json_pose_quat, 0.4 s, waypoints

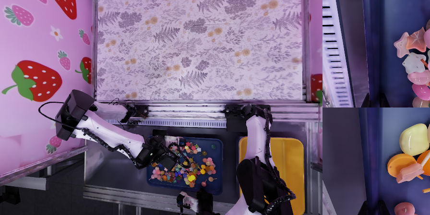R -390 -86 63, 4 -5 -100, 100 -1 4, 11. L -132 105 66, 0 -7 -100, -100 2 0, 10. Camera 5 6 701, 2 17 -98, 1 -98 -17
{"right": {"position": [-0.390, -0.086, 0.063], "rotation": [0.030, 0.711, 0.703, -0.003], "gripper": 0.011}, "left": {"position": [-0.132, 0.105, 0.066], "rotation": [0.023, 0.699, -0.714, 0.025], "gripper": 0.010}}

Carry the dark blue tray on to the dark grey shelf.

{"right": {"position": [-0.404, -0.080, 0.031], "rotation": [0.008, 0.712, 0.702, 0.007], "gripper": 0.000}, "left": {"position": [-0.144, 0.113, 0.023], "rotation": [0.001, 0.706, -0.709, -0.001], "gripper": 0.000}}
